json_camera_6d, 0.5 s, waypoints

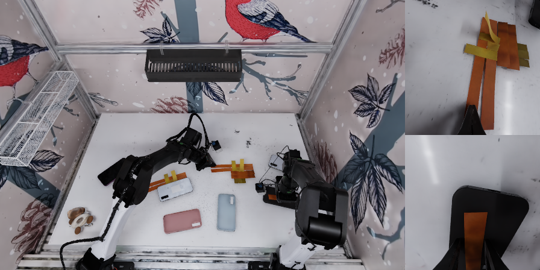R 324 260 923, 2 63 77, 9 -77 63, 32. L 51 138 1034, 74 41 54, 19 64 -75, 0. Camera 912, -1 -62 -78
{"right": {"position": [0.324, 0.260, 0.923], "rotation": [-0.996, -0.057, 0.066, 0.086, -0.773, 0.629], "gripper": 0.032}, "left": {"position": [0.051, 0.138, 1.034], "rotation": [0.650, -0.652, -0.390, 0.190, 0.636, -0.748], "gripper": 0.000}}

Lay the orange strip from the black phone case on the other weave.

{"right": {"position": [0.323, 0.255, 0.927], "rotation": [-0.996, -0.062, 0.070, 0.092, -0.772, 0.629], "gripper": 0.033}, "left": {"position": [0.047, 0.147, 1.039], "rotation": [0.665, -0.658, -0.354, 0.202, 0.615, -0.762], "gripper": 0.000}}
